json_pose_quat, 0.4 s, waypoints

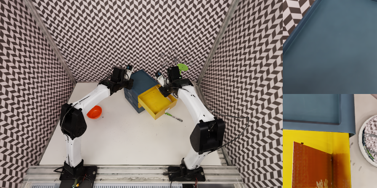R 439 -195 244, 58 21 -78, 59 -77 23, 40. L 523 21 235, 72 -39 -57, -47 -88 0, 5. Camera -118 -63 870, 64 1 -77, 1 -100 -1
{"right": {"position": [0.439, -0.195, 0.244], "rotation": [0.006, 0.882, 0.337, 0.328], "gripper": 0.040}, "left": {"position": [0.523, 0.021, 0.235], "rotation": [0.111, 0.859, -0.216, 0.450], "gripper": 0.005}}

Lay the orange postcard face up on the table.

{"right": {"position": [0.437, -0.197, 0.251], "rotation": [0.005, 0.880, 0.338, 0.333], "gripper": 0.000}, "left": {"position": [0.510, 0.027, 0.209], "rotation": [0.108, 0.867, -0.220, 0.434]}}
